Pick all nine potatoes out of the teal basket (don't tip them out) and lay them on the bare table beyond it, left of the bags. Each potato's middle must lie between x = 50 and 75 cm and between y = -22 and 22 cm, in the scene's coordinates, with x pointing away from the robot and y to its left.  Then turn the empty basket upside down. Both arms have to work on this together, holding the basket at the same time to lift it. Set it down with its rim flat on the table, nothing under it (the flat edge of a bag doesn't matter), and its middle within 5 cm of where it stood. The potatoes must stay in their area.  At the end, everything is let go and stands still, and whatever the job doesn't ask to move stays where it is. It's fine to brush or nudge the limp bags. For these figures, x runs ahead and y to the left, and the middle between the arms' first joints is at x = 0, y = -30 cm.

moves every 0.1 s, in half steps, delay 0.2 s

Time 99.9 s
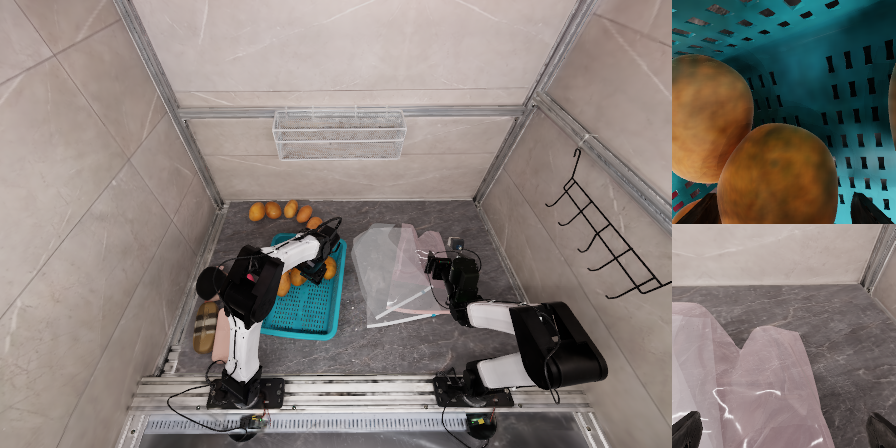C550 R588691378516531594599496484092 L466711366468593519586537464071

L498524483491500498492
L498524483490500497492
L501524483490500497492
L501522483490500497492
L501522483490500497492
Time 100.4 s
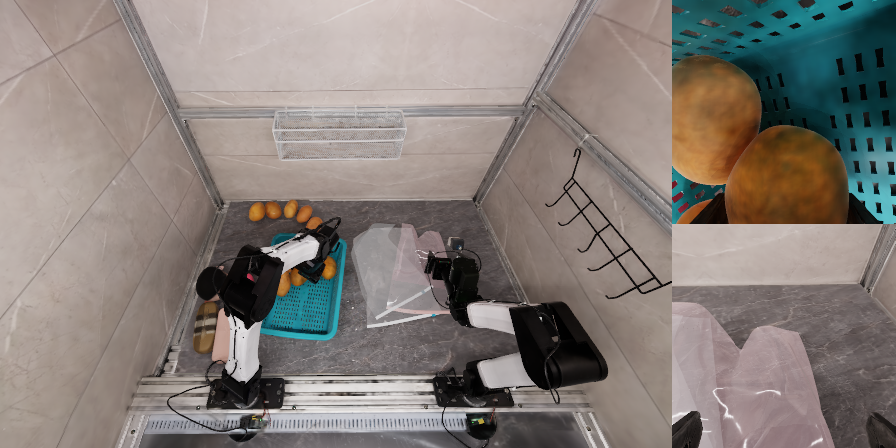C550 R588691378516531594599496484092 L465711366467592519585538464062

L501522483490500497495
L501522483490500497495
L501522483490500497506
L501522483490500497500
L501522483490500497500
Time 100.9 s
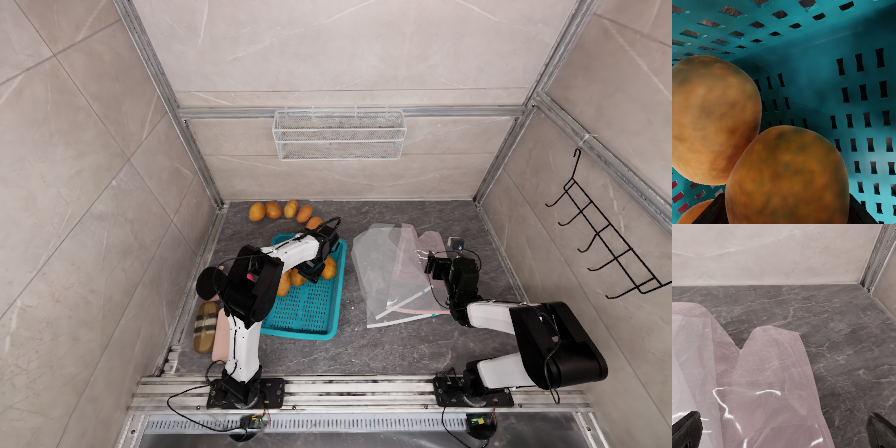C550 R588691378516531594599496484092 L465711366467592519585538464061

L501522483490500497500
L501522483490500497500
L501522483490500497500
L501522483490500497500
L501522483490500497500
L502488481490500497500
L505454481490500497500
L508408481493498492500
L507368485499496489500
L505336491508488481500
L503318490513482472500
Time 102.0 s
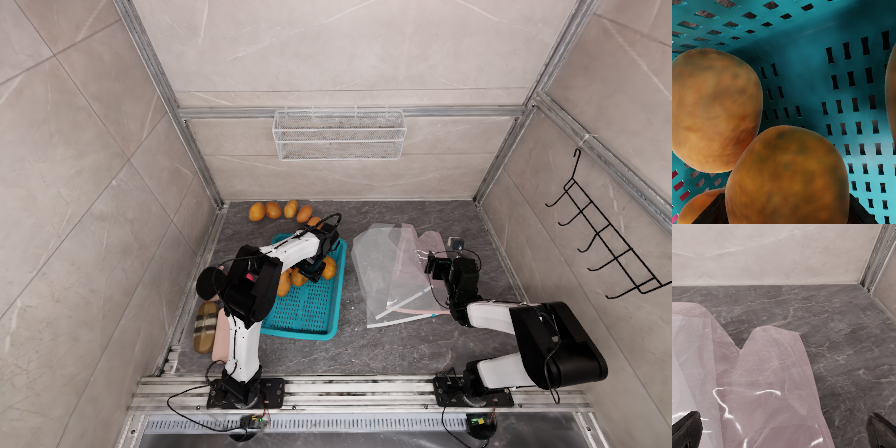C550 R588691378516531594599496484092 L466707365469594515586534463061

L496360486512484476500
L485372503512482476500
L476382520507480475500
L473400550510480472500
L469428567511480473500
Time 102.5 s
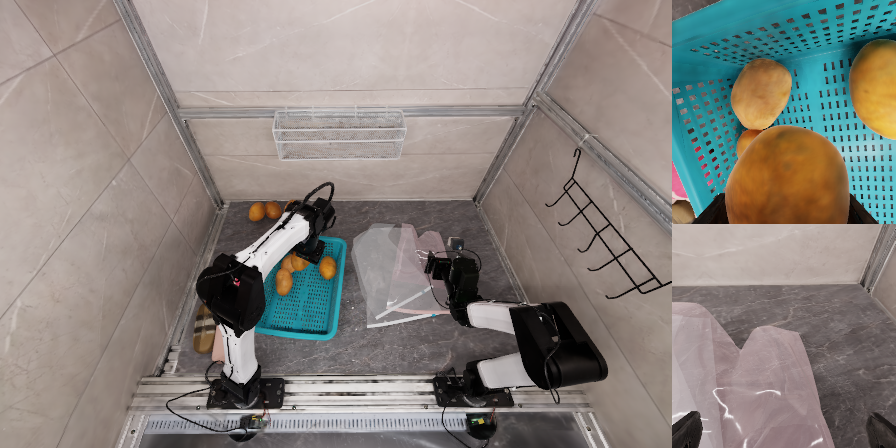C550 R588691378516531594599496484092 L468683367482597519593523471061

L467470566505484478500
L482492542499492486500
L485494547503494484500
L483490556508494481500
L480486576513492477500
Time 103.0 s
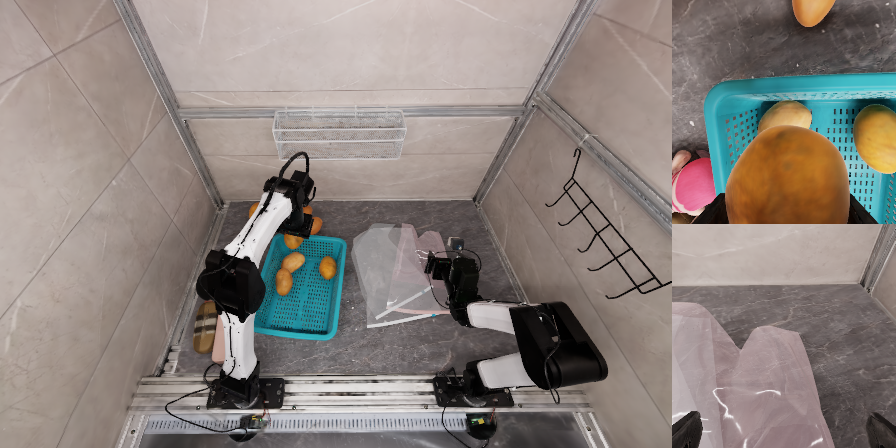C550 R588691378516531594599496484092 L463675381494597522598509485061

L478486565514492483500
L482488570514492483500
L485486573515492481500
L484484590519492477500
L484486564515494481500
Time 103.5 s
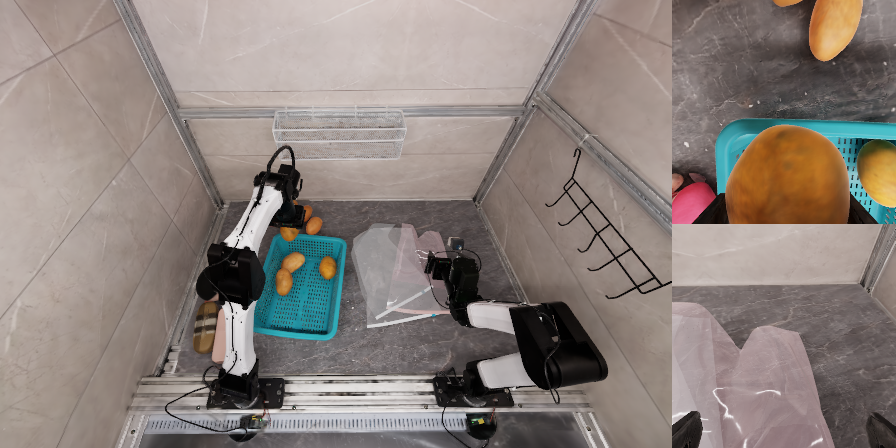C550 R588691378516531594599496484092 L458677392502597524600500492061

L480492566515492481500
L483494571515492481500
L484496590519490477500
L486494566515492481500
L484512551511490480500
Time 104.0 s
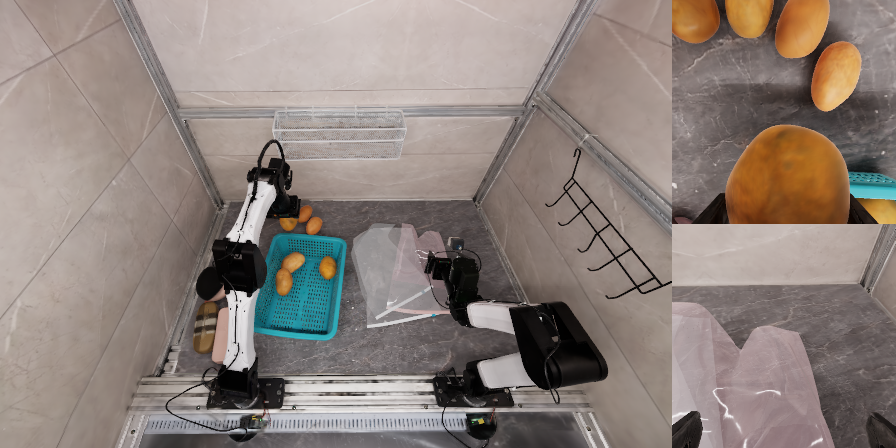C550 R588691378516531594599496484092 L455681408512594532599488498061

L488520550512488479500
L490530566517486475500
L493526556515488481500
L494542549513490484500
L499548543513494487500
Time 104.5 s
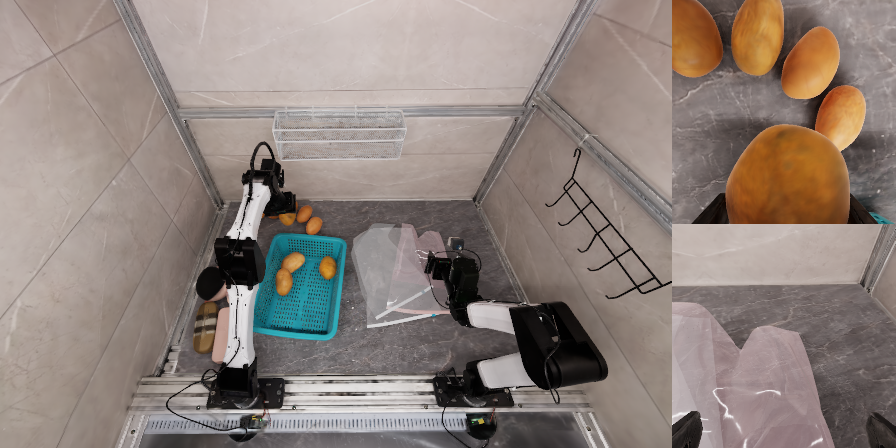C550 R588691378516531594599496484092 L451689416520592535597477505061

L503552541514494489500
L499524540518494491500
L499510540521496494500
L498500537522496495500
L499506530517498495500
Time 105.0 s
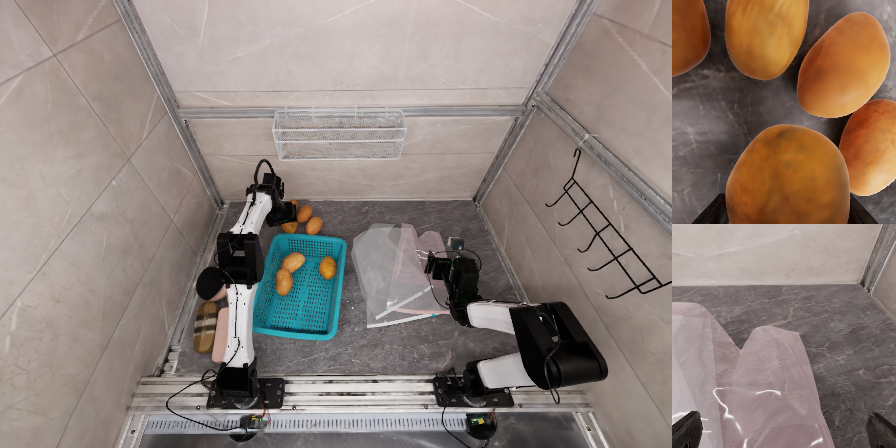C550 R588691378516531594599496484092 L452703418523592533596473508061

L499496527517498495500
L498482532518498497500
L497488526515498497500
L496488520513498497500
L498490519513498497500
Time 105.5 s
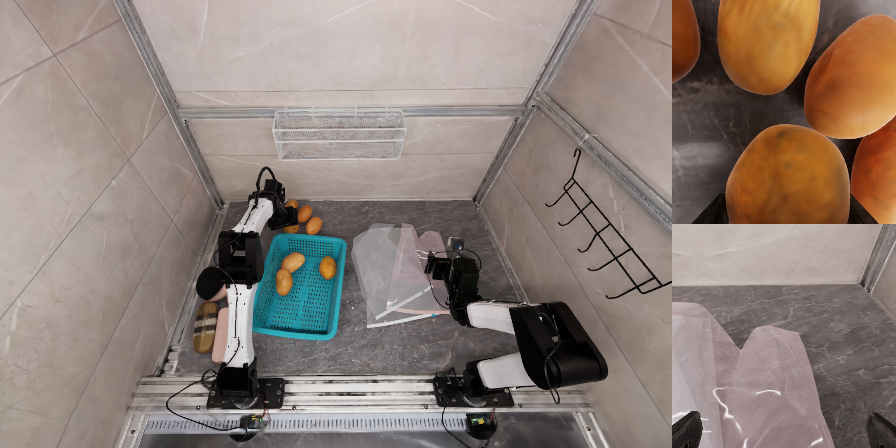C550 R588691378516531594599496484092 L452710420524590536596472507061

L496492517510498498500
L496492517510498498500
L496488517510498498500
L497488516510498498500
L496488515508498499500
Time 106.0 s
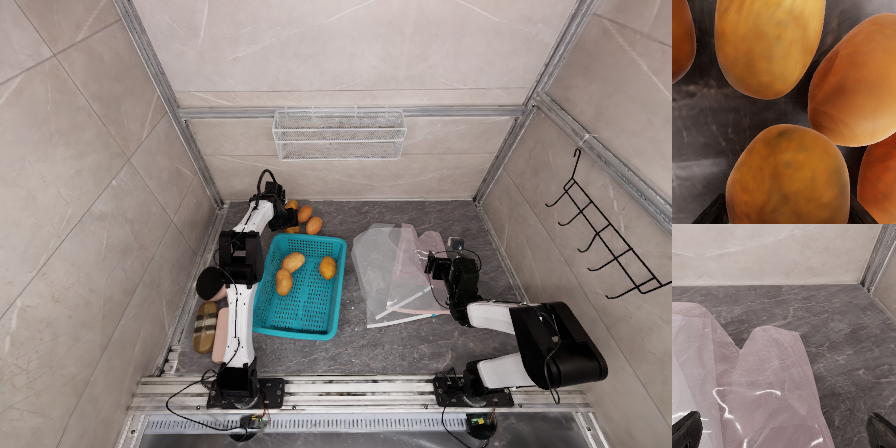C550 R588691378516531594599496484092 L452712421524589538596471507061

L496488515508498499500
L497488513508498499500
L496488512508498499500
L496488512507498501500
L497486507
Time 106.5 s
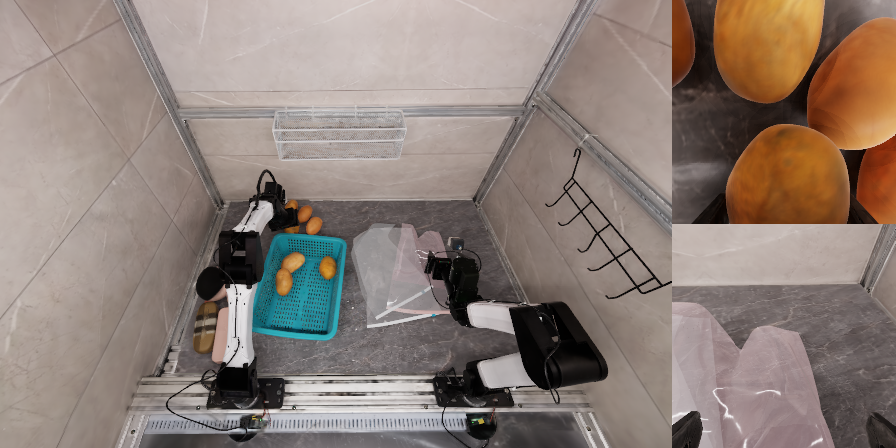C550 R588691378516531594599496484092 L452712421525589539595471507061

L495486506
L495486506
L496488505
L497488503
L497488503
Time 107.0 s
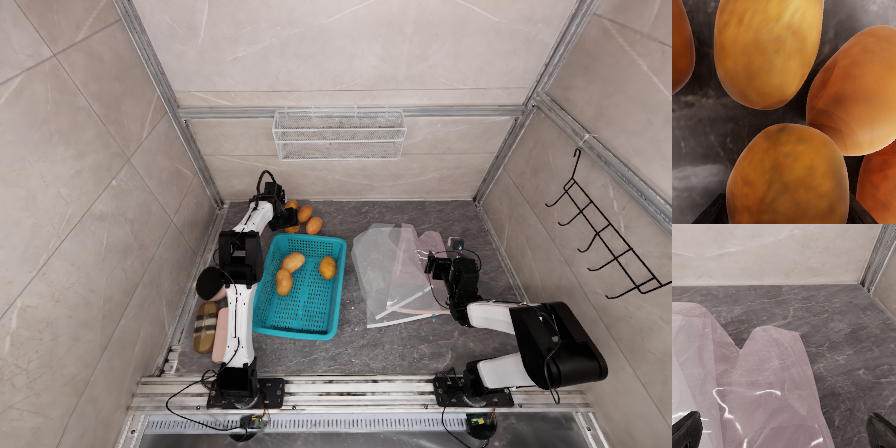C550 R588691378516531594599496484092 L452712422525588540595470506061

L499488502
L499488502
L499488502
L499488502
L499488502
L499490502
L500490500
L500490500
L500490500
L503492500
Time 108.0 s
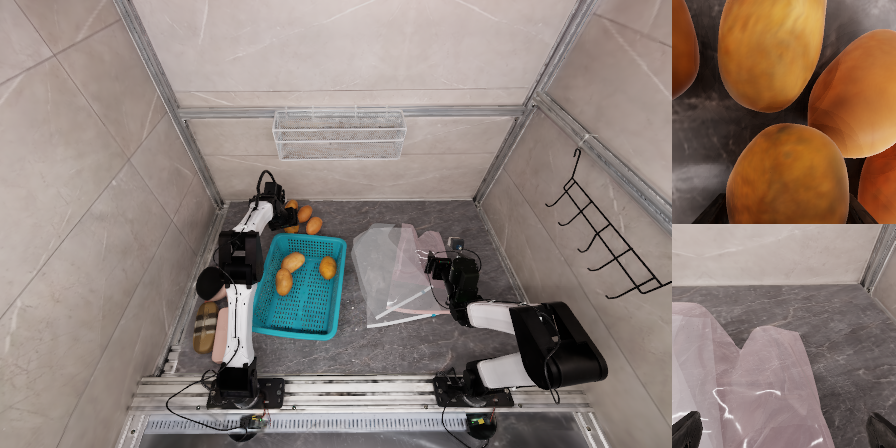C550 R588691378516531594599496484092 L452712423524588541595471507061

L503494500
L503496500
L503496500
L503494500500500497517
L503496500500500497517
L503496500500500497511
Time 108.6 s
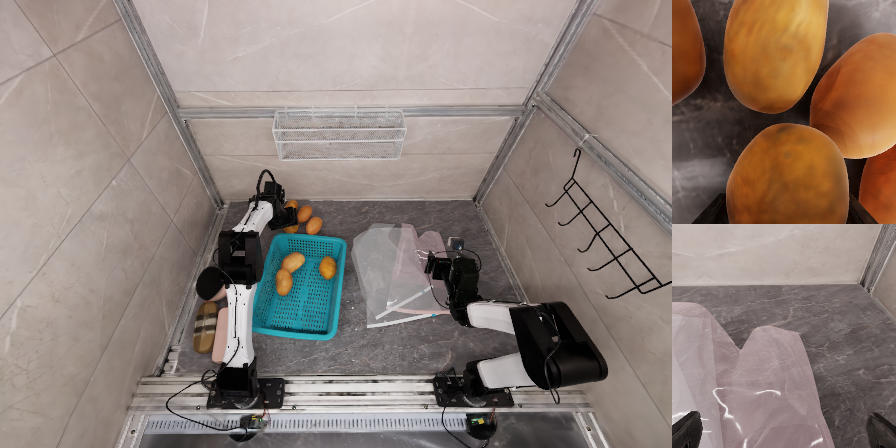C550 R588691378516531594599496484092 L451712423523588541596472507063

hold
hold
hold
L498472496
L495446491
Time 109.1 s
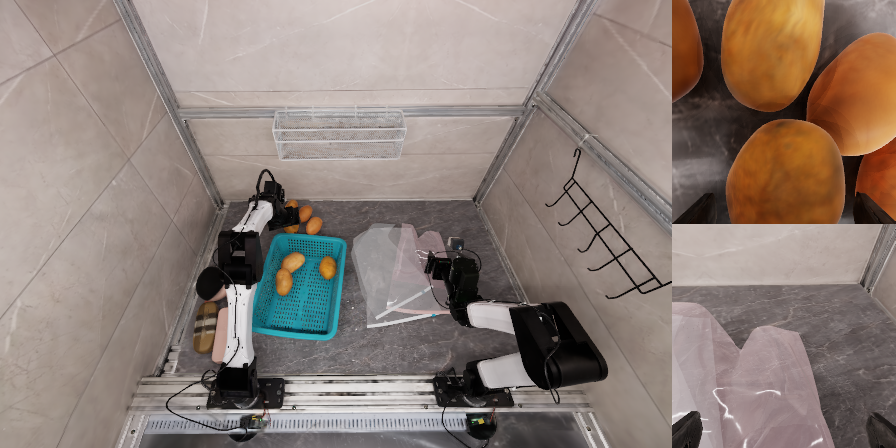C550 R588691378516531594599496484092 L452711422524588541595471507077

L489404478499502507500
L485372467499502514500
L488370436496502520495
L490388404493504525495
L496444384487504526493
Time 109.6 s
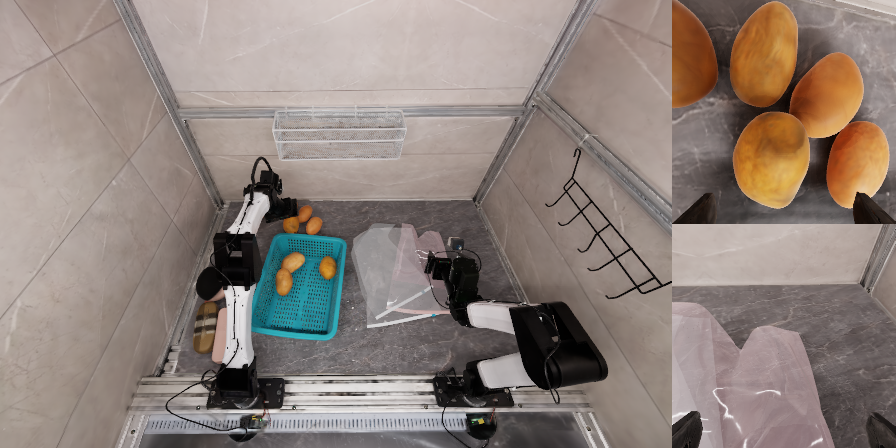C550 R588691378516531594599496484092 L450691421522587544596473506075

L505490386483504525500
L510526395484506523500
L507540431485504519500
L504538434489504520500
L503526436495502519500
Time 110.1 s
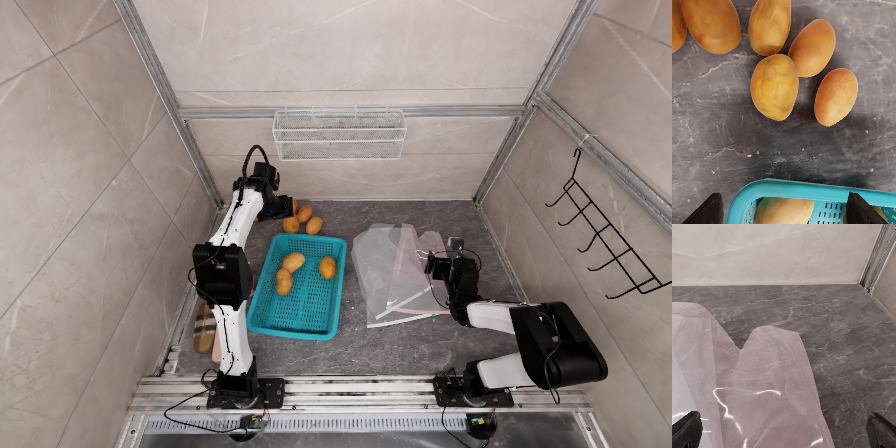C550 R588691378516531594599496484092 L451678401515590541598482506069

L507524415495504519500
L508514439499504517500
L506512445502502517500
L504520441501502518500
L504530421495500519500
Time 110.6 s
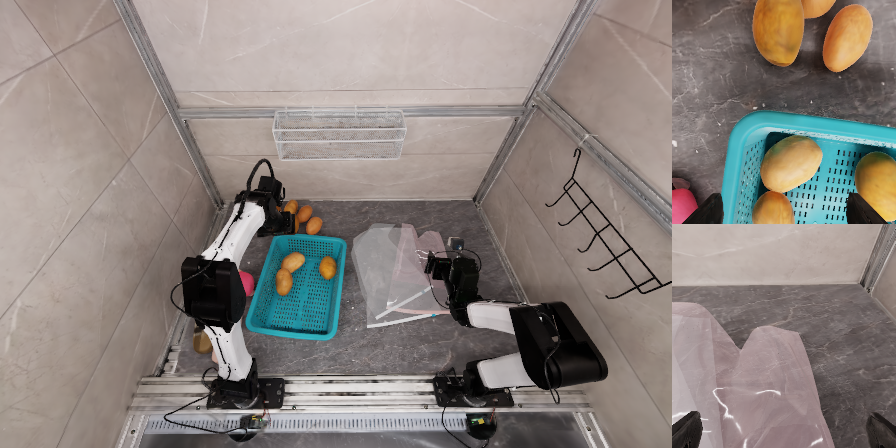C550 R588691378516531594599496484092 L453679386509592537599489504069

L505526440496500517500
L504522441497500516500
L502528434496498517500
L503534420495498519500
L503530436496498517500
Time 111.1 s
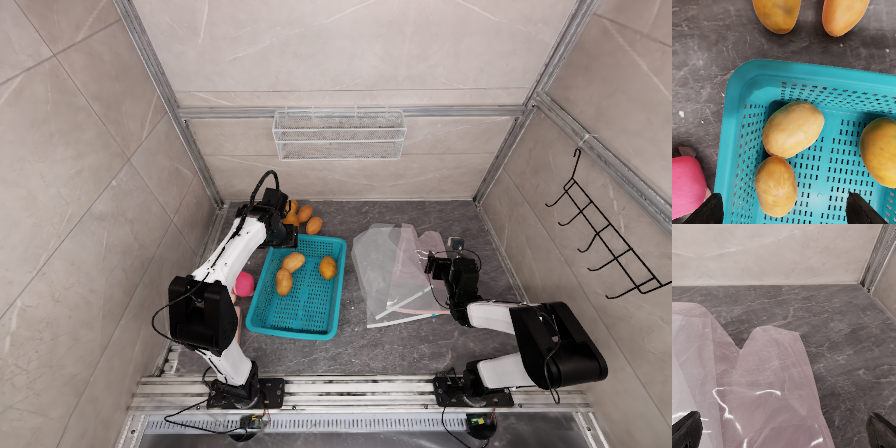C550 R588691378516531594599496484092 L454679373503593538600496502069

L499528448496498517500
L495532455495496516500
L494538454492496517500
L494536457493498515500
L493532464493498515500
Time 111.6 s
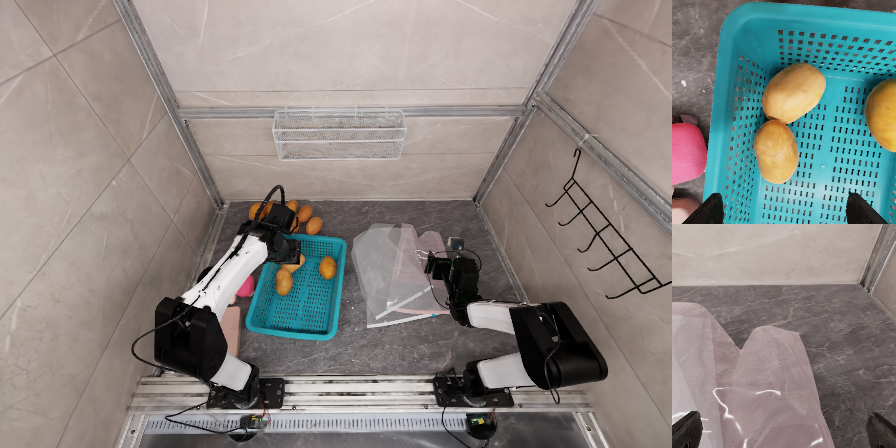C550 R588691378516531594599496484092 L457680361498593538600502501069

L492530468494498513500
L491530472493498512500
L491532472491498514500
L491530472491498514500
L493532471491498514500
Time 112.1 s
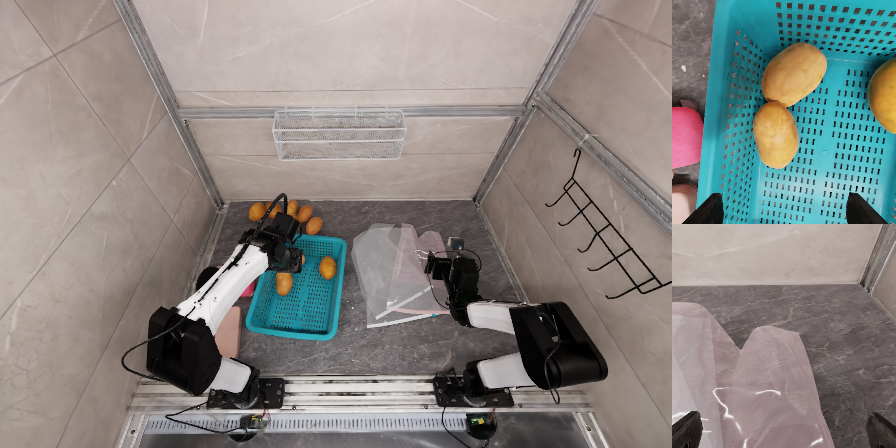C550 R588691378516531594599496484092 L457681355496592538600504501069

L492530475493498512500
L489528481493498512500
L489528488493498512500
L489528488493500512500
L489528488491500511500
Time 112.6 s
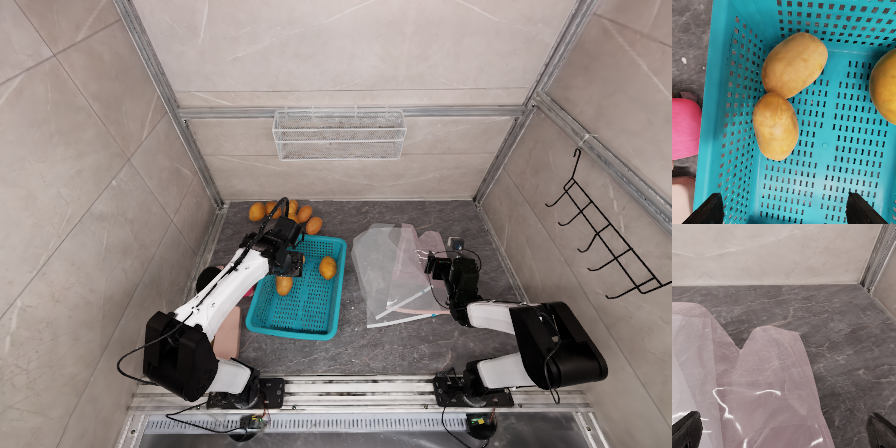C550 R588691378516531594599496484092 L458681353495592538600505501069

L489528488491500511500
L492524491492500509500
L495518496495500506500
L497514497496500505500
L497510500
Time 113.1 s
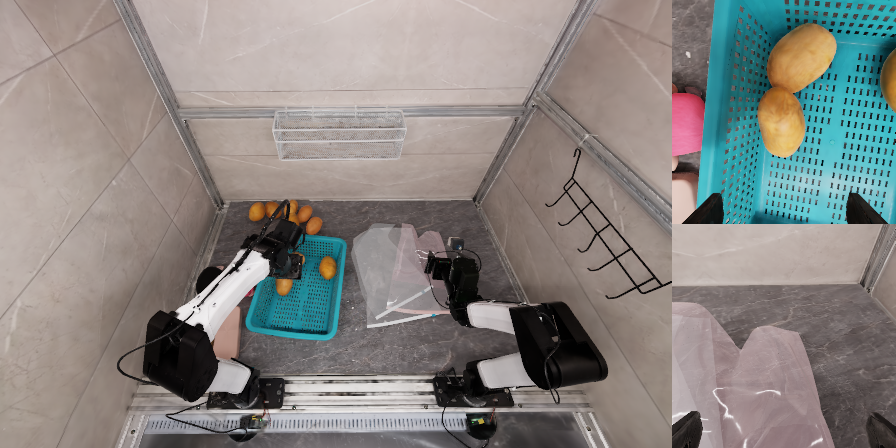C550 R588691378516531594599496484092 L457683352492593536600509501069

L499508502
L502504501
hold
hold
hold
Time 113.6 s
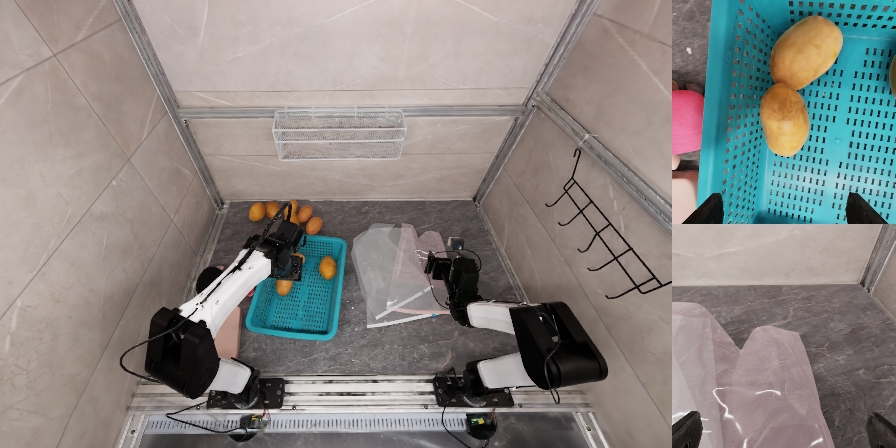C550 R588691378516531594599496484092 L456684351490593535599511501069

L499528507
L498558512
L497576516
L497580529
L500570541508500496500
L498562547509500495500
L502540542511502493500
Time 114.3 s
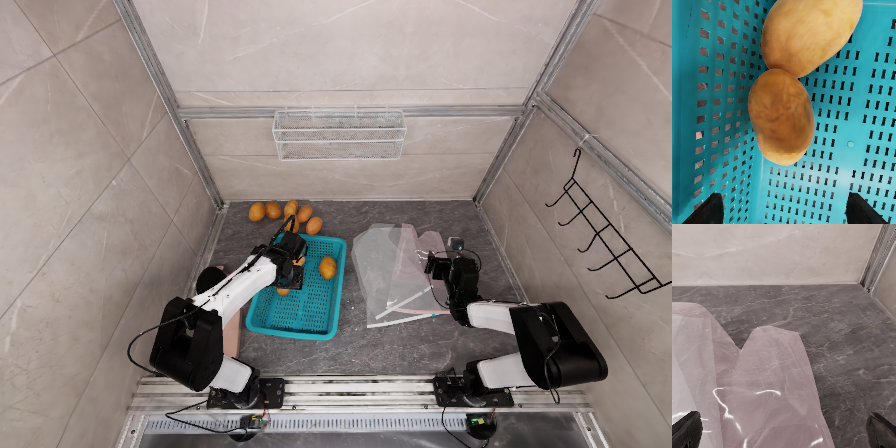C550 R588691378516531594599496484092 L455699351488594530599513501069

L501532540511502493500
L502526535511502493500
L502528532508502493500
L501528527507502495500
L503520525507502495500
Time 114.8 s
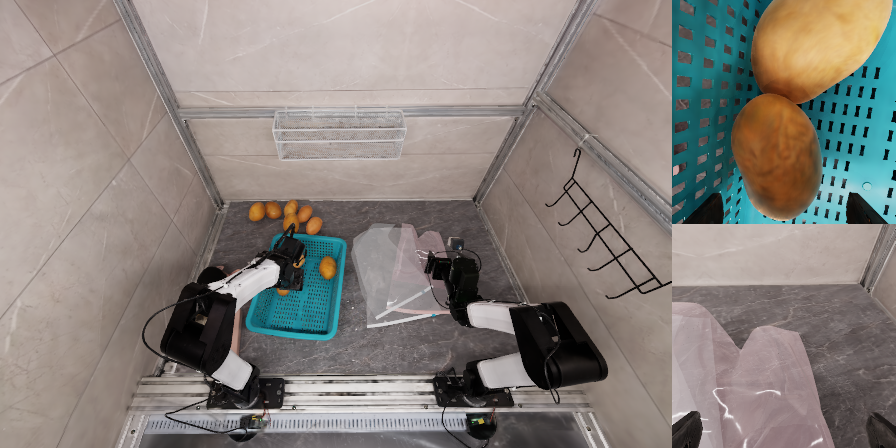C550 R588691378516531594599496484092 L454709355488594533599512501069

L502516523505502494500
L501514521504502495500
L501514518
L500516516
L500516513
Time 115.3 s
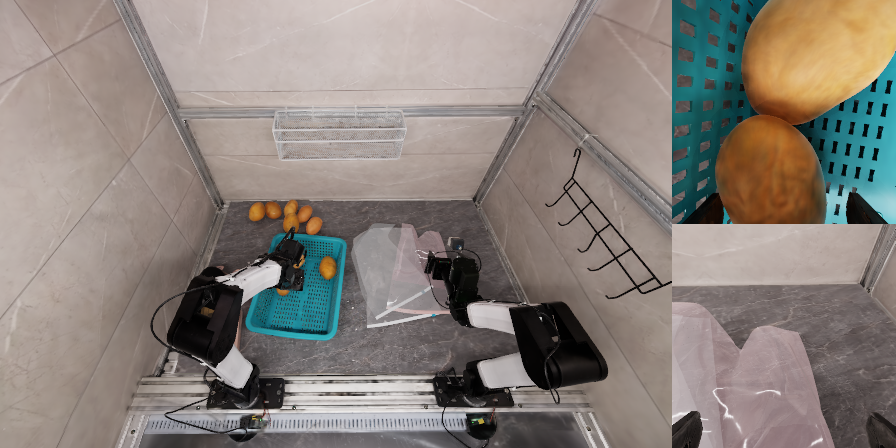C550 R588691378516531594599496484092 L454713358488593534599512501069

L502512510501502496495
L504508508501502496495
L503504505501502496492
L503502505502502494492
L503502505501502496492
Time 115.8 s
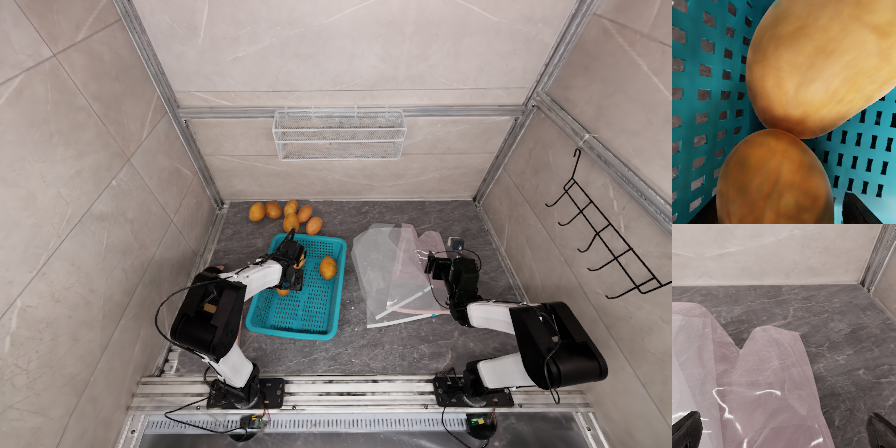C550 R588691378516531594599496484092 L453714359488593534599513501063

L503500505501502496492
L503500505501500496492
L503500505501500496492
L503498505503500497492
L503498505501500498495
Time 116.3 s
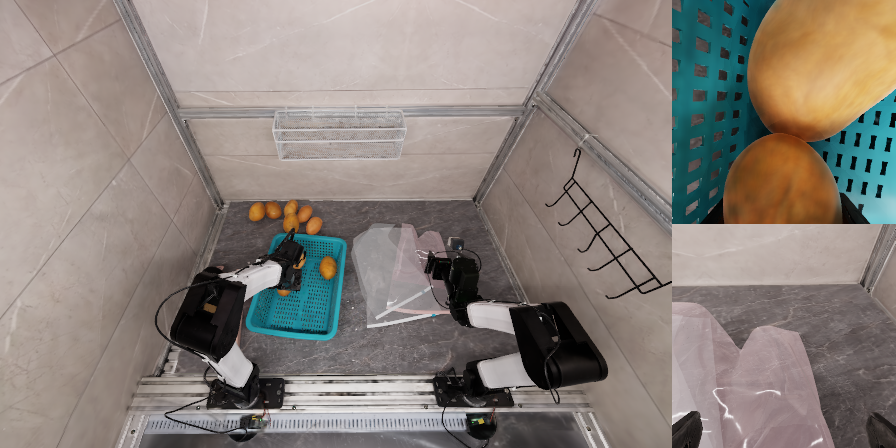C550 R588691378516531594599496484092 L454715359489593534599511501053

L502498504501500498495
L502498504501500498506
L502498504
L502498504
hold
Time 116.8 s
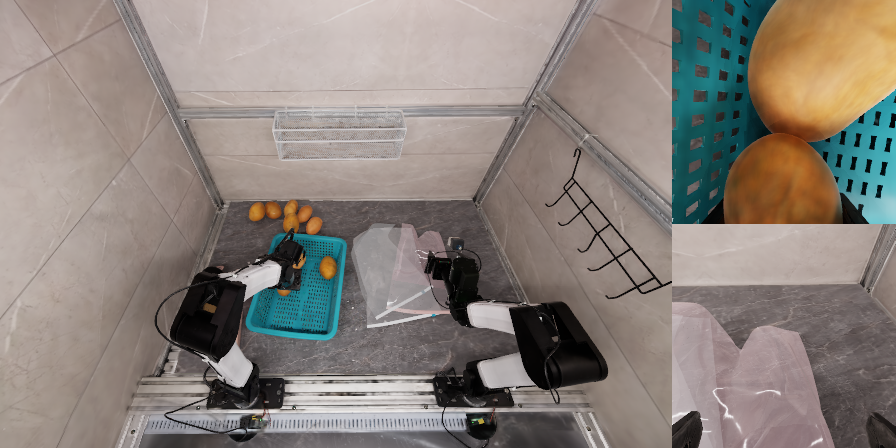C550 R588691378516531594599496484092 L454715359490593534599511501053

hold
hold
L501464498
L501430496
L501386493
L500354487503498500500
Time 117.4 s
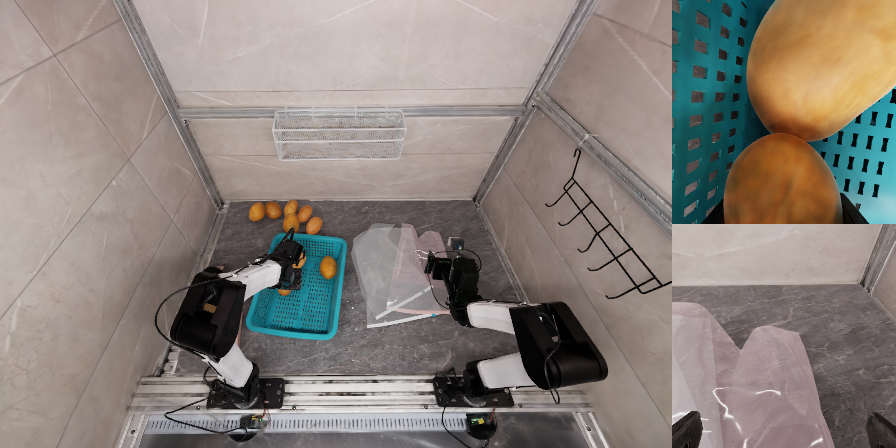C550 R588691378516531594599496484092 L454714359491594534600510500053

L496340486501496498500
L488348483497494497500
L472380509491494498500
L460406534488494498500
L450452552487494500500
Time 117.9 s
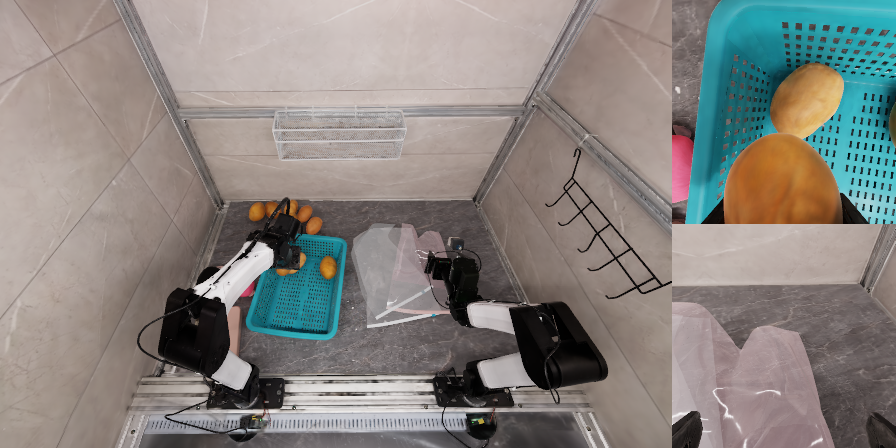C550 R588691378516531594599496484092 L456684365494591541600505502053

L455492556486498501500
L464514551487502500500
L479510529490504500500
L480500541
L477496551498502499500
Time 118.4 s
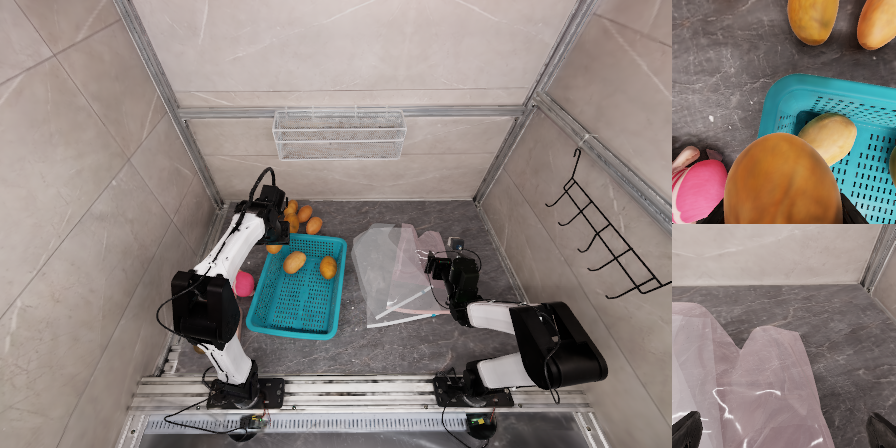C550 R588691378516531594599496484092 L448679379494592538600504507053

L472498570500500497500
L474502548
L476506545
L478502549497502497500
L473500568500500497500
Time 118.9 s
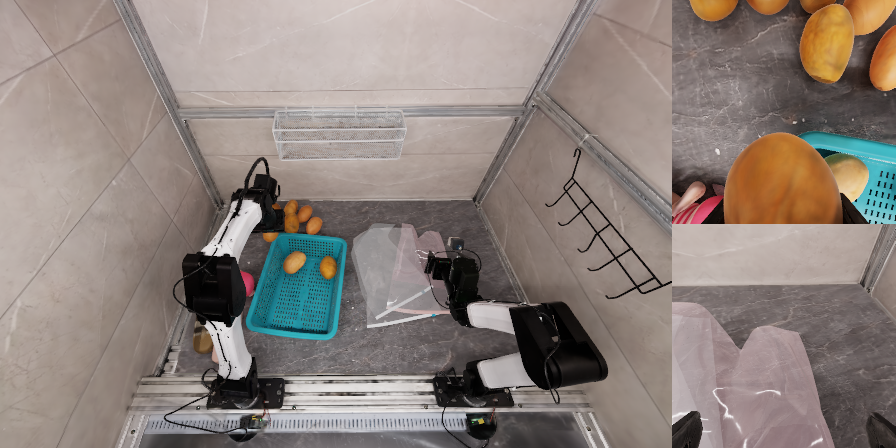C550 R588691378516531594599496484092 L443681391495592538600502508053

L477502548
L476512542496500499500
L478516544494500498500
L474516564
L479516542495500496500
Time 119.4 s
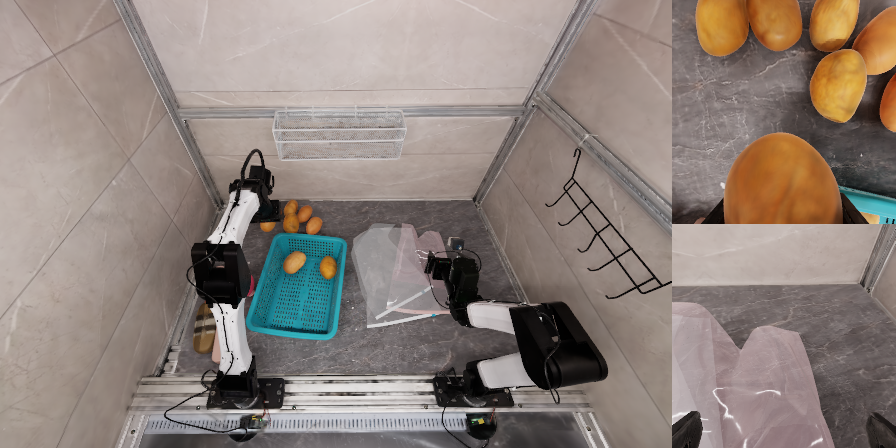C550 R588691378516531594599496484092 L438682406497592540600499509053

L480534531494500498500
L484546523493500497500
L482554542
L486544533
L489554520497498497500
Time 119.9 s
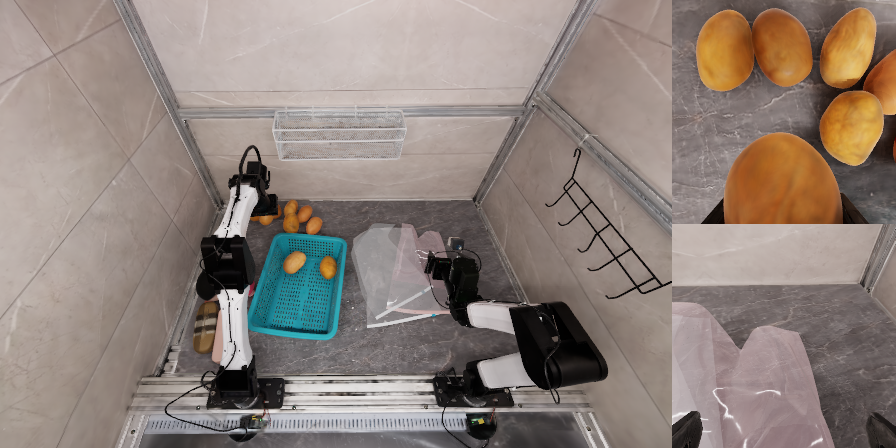C550 R588691378516531594599496484092 L434688416498592540599497510053

L494560511
L495566516501498496500
L496556515
L496550515
L497550510
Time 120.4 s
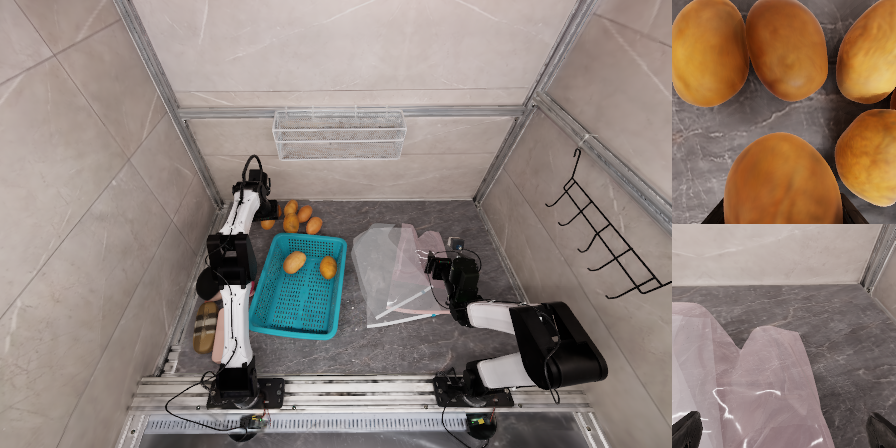C550 R588691378516531594599496484092 L432700420500593538599496511053

L498550506503498497500
L499546504
L499536504
L498524506
L498522506
